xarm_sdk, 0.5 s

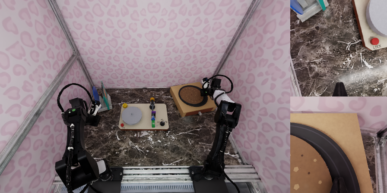R 612 -447 90, 70 3 -71, 13 -99 9, 0. L 273 374 192, 40 -11 -91, -26 -97 0, 0. Camera -115 61 888, 65 0 -76, -1 -100 -1
right.set_servo_cartesian([611.8, -446.7, 90.0, 173.1, -44.3, 12.2])
right.set_gripper_position(0)
left.set_servo_cartesian([273.4, 373.7, 192.2, 179.7, -24.6, -14.8])
left.set_gripper_position(0)

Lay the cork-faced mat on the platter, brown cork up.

right.set_servo_cartesian([614.2, -402.4, 88.2, 175.7, -43.9, 15.3])
left.set_servo_cartesian([273.3, 373.8, 192.1, 179.6, -24.6, -14.8])
